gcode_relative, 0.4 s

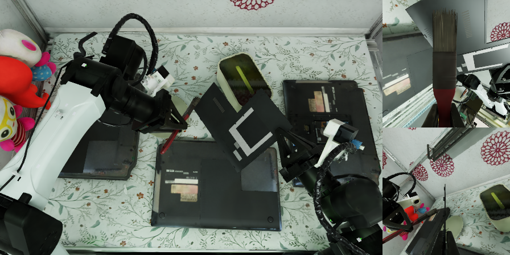R 268 -176 262, 88 47 0, 37 -70 -61, 2. L 309 38 233, -16 -73 -66, -4 -66 75, 12. Camera 54 23 821, 39 -2 -92, -5 -100 0

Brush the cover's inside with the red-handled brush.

T1 G91 G1 X0.0 Y0.0 Z0.0 A0.0 B0.0 C0.0 S0.0
T2 G91 G1 X11.6 Y-24.9 Z-17.1 A-1.9 B-0.4 C1.6 S0.0
